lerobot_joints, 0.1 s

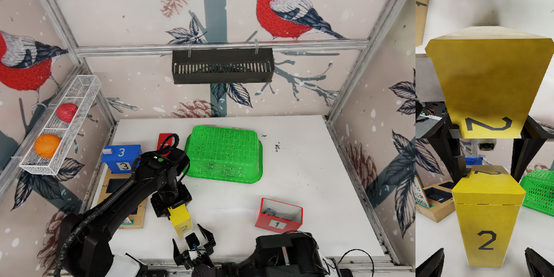R joints 92 122 49 56 60 13, 130 138 80, 85 50 -17, 51 -86 1, 90. L joints -29 83 69 -77 5 -57, 201 178 139, -7 -5 -100, 48 -88 2, 70. Camera -109 48 894, 63 2 -78, 0 -100 -3
{"right_j1.pos": 92.4, "right_j2.pos": 121.7, "right_j3.pos": 49.3, "right_j4.pos": 56.0, "right_j5.pos": 60.2, "right_j6.pos": 13.1, "right_grip.pos": 99, "left_j1.pos": -28.8, "left_j2.pos": 83.1, "left_j3.pos": 69.4, "left_j4.pos": -77.2, "left_j5.pos": 5.2, "left_j6.pos": -56.9, "left_grip.pos": 78}

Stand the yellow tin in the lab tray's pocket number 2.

{"right_j1.pos": 92.7, "right_j2.pos": 120.6, "right_j3.pos": 49.1, "right_j4.pos": 55.4, "right_j5.pos": 61.5, "right_j6.pos": 13.9, "right_grip.pos": 100, "left_j1.pos": -28.2, "left_j2.pos": 83.7, "left_j3.pos": 74.7, "left_j4.pos": -82.6, "left_j5.pos": 5.2, "left_j6.pos": -53.8, "left_grip.pos": 32}
